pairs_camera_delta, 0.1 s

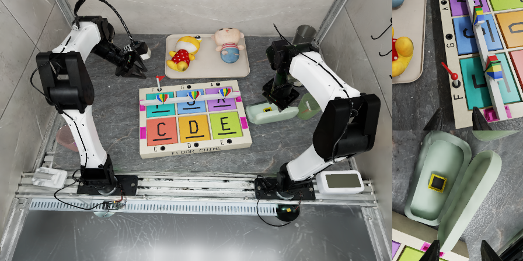R 283 -90 833, 15 43 89, 63 66 -42, 43. L -199 -215 882, 68 35 64, -4 89 -45, 28. Camera 840, 1 -45 -89

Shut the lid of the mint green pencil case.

R: position x=+22 y=+2 z=+1 rotation rx=-5.4 ry=+5.7 rz=+19.9 grip=+1 | L: position x=+0 y=+0 z=+0 grip=+1
